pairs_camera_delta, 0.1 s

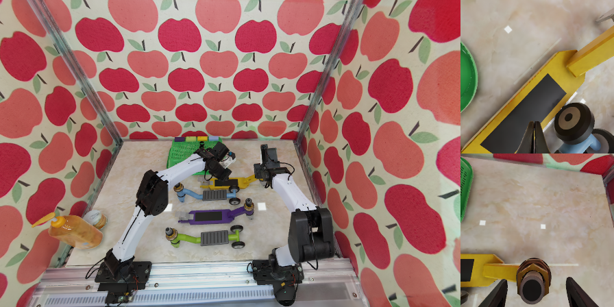R 163 73 910, 3 -2 100, 99 -10 -4, 57. L -19 126 972, 40 48 78, 73 35 -59, 0. Camera 879, 2 -66 -75

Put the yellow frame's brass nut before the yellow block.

R: position x=-3 y=+1 z=+3 rotation rx=-0.2 ry=-0.4 rz=-0.4 grip=-1 | L: position x=+0 y=-2 z=-2 rotation rx=+0.4 ry=+0.2 rz=-0.2
